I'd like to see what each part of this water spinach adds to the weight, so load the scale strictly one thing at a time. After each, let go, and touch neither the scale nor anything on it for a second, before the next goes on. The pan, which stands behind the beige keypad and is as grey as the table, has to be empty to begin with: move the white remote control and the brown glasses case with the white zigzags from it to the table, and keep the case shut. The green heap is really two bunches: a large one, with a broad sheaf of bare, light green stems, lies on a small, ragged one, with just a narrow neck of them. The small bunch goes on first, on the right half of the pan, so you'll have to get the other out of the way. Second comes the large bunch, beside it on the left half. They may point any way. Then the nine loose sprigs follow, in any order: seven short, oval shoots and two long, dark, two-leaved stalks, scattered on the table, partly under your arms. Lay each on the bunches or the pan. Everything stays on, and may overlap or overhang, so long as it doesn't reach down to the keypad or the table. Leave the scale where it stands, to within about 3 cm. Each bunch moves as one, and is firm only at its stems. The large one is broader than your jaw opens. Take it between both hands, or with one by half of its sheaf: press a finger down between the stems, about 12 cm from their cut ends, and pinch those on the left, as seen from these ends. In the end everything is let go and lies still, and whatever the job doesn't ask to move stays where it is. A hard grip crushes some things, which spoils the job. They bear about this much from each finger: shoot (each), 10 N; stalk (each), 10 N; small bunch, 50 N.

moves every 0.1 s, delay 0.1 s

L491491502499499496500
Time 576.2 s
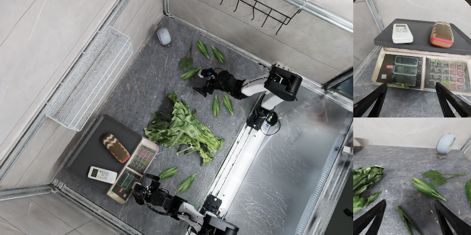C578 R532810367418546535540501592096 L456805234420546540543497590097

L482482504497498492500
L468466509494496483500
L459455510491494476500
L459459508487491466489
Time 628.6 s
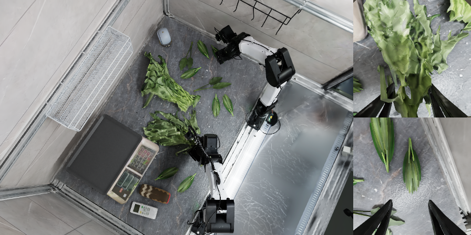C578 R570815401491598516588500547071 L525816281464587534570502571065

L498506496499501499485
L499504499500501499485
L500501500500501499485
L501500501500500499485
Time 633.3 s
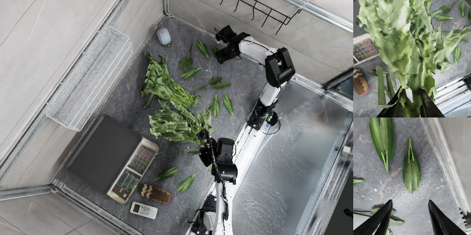C578 R570815402492598516588500547071 L533775275467583544582502558027

L501502499499500500504
L501502499
L501502499
L500502499499500500490
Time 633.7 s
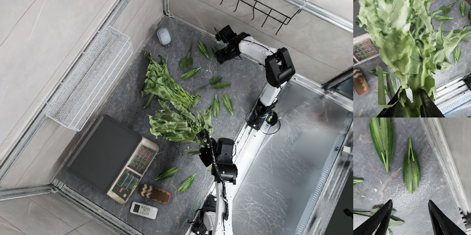C578 R570815402492598516588500547071 L533775275467583544582502558027

L500502499
L492502498499500499504
L483501498
L470500496
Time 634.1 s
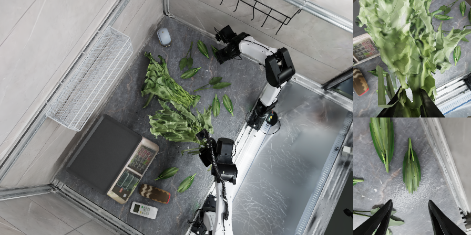C578 R570815402492598516588500547071 L533775275467584544582502558027

L461498495499501500490
L453497495500503500490
L448496494501505499504
L443495495501506499500
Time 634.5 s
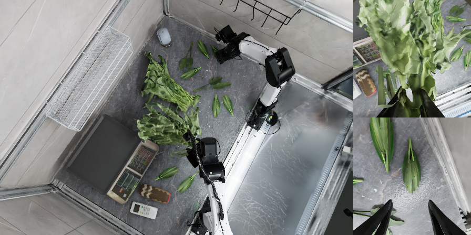C578 R570815402492598516588500547071 L517775273466585539578503562027

L442494496502508499500
L442494500502509499490
L441493505503510499490
L441494507503510500504
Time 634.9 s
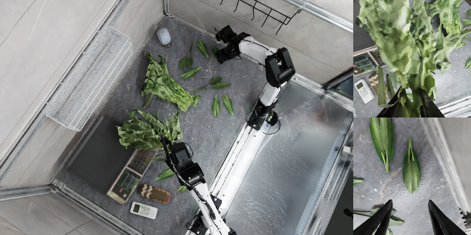C578 R570815402492598516588500547071 L495776268468587536577502564027

L441494506504510500500
L443495506504510500500
L445496506505510500490
L451499507505509501490
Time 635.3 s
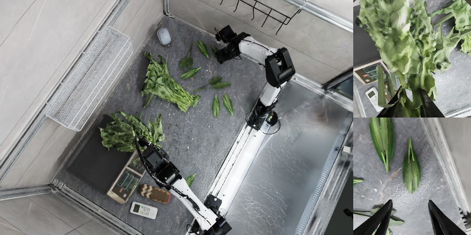C578 R570815402492598516588500547071 L477777267470589535578502563027

L455501506505509501504
L461505507505508501500
L464506507505507501500
L475511508506506502490
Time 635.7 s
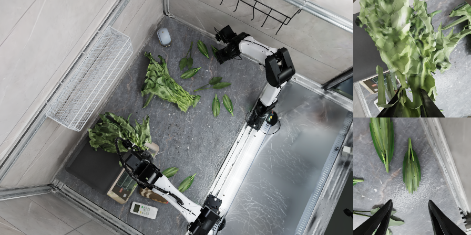C578 R570815402492598516588500547071 L459781265472589535580501560027

L483514509506505502490
L492514510506505502504
L497518509506504501500
L499519508505504499500
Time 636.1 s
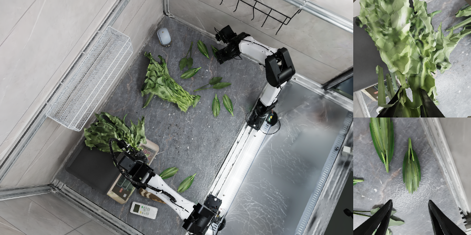C578 R570815402492598516588500547071 L453786266471589536581502559027

L500516507505503499490
L500510506504503499490
L502509505504503499504
L503507504503503498500
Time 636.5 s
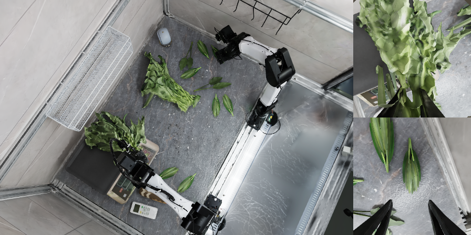C578 R570815402492598516588500547071 L453789266470588538581503558027

L503506504503503498500
L504506503503503497490
L504506503503503497490
L503505503502502498504
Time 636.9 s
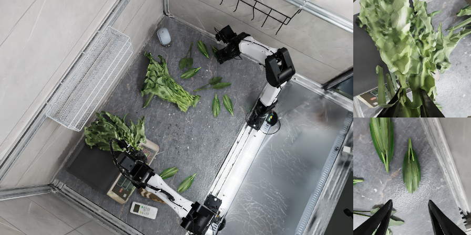C578 R570815402492598516588500547071 L452789267470587539581502558027

L503504502502502498500
L503503502
L503503501500501498490
L502502500
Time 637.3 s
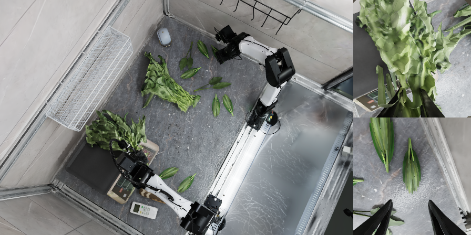C578 R570815402492598516588500547071 L453790267472587541582500557027

L502502499499500499504
L502501499
L502501499
L502501499499500499490
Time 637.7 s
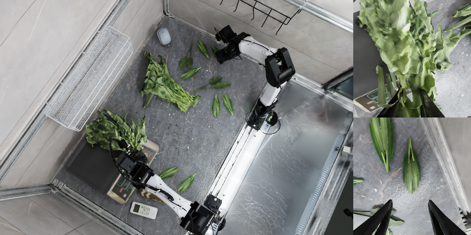C578 R570815402492598516588500547071 L453790268472587541583500556027

L502501499
L502501499499500499504
L502501499
hold
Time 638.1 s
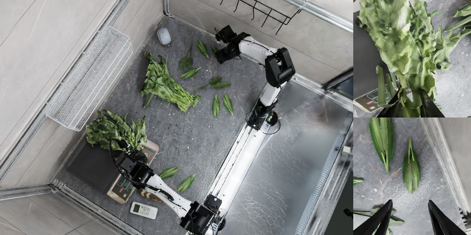C578 R570815402492598516588500547071 L453790268472587541583499556027

L501501499499500500490
L501501498
L501501498499499500504
hold
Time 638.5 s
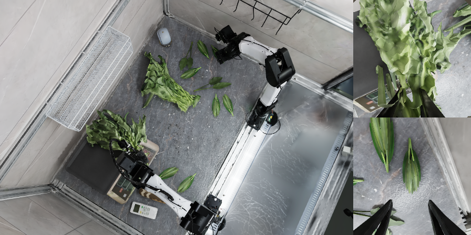C578 R570815402492598516588500547071 L453790268472587541583499556027

hold
L500500498499499500490
L500500498500499500534
L500500498500499500534
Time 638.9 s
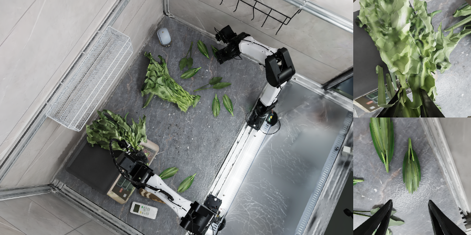C578 R570815402492598516588500547071 L453790268473587541583499556032

L499500499500499500521
hold
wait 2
L501485497
L503471494
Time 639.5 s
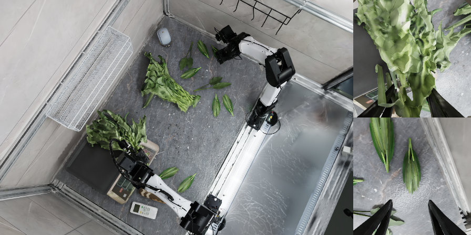C578 R570815402492598516588500547071 L453791267473587541583499556059

L506458493502499501500
L505446494504498503500
L511449505506497504500
L517456517507496504500
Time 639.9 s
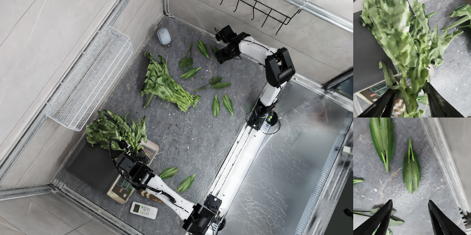C578 R570815402492598516588500547071 L455784266474588540582498557059

L526471537509494503508
L533481554511492503508
L534490568516488504512
L531497573520484505509
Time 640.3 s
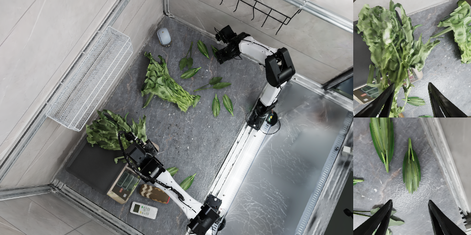C578 R570815402492598516588500547071 L465779278473586543580496559068

L527502577524481505512
L522502581527479505508
L518508584529479504512
L516517585529479503509
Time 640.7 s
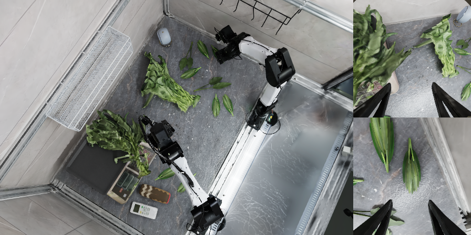C578 R570815402492598516588500547071 L480784301466578553574486566083

L515522581527481502505
L515521578527482502500
L510516569525484502500
L506509563524487503500
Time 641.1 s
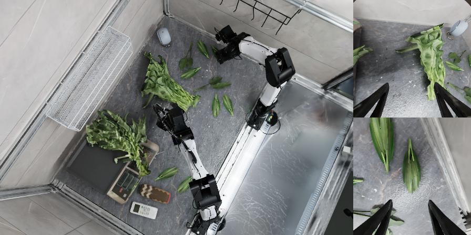C578 R570815402492598516588500547071 L491800323459569560564475573090

L498500551522489503500
L495497542520491504500
L493490528516493504500
L493485521513496504500
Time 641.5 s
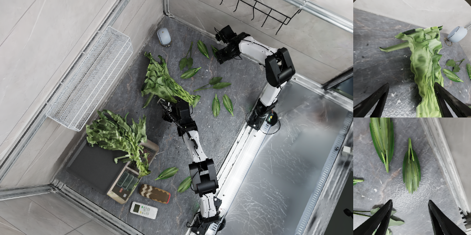C578 R570815402492598516588500547071 L493810335454562564557466575090

L494480516510497503500
L495480514509498503500
L496483512507498503500
L496484511507499503500
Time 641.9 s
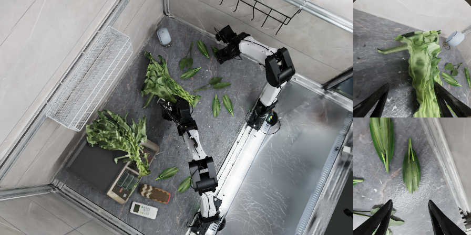C578 R570815402492598516588500547071 L493809337452559565556463574090

L497487510506499502500
L499493506503500502500
L500498503
hold
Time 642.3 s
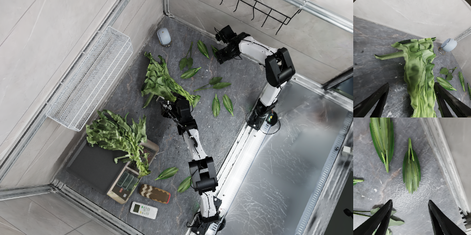C578 R570815402492598516588500547071 L491805339450553568556460573090

L500502500
hold
hold
hold
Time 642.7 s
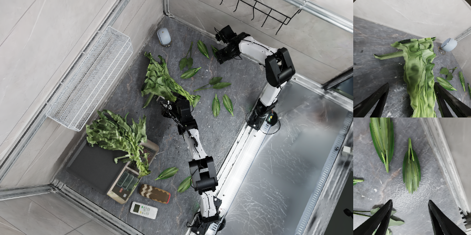C578 R570815402492598516588500547071 L492805340450554568556460573090

hold
L502509504
L503517509
L503524513
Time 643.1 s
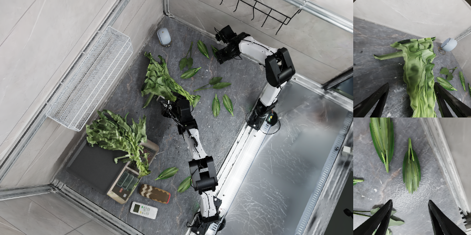C578 R570815402492598516588500547071 L492805340450553568556460573090

L504527514
L502524515
L500520516
L500513513
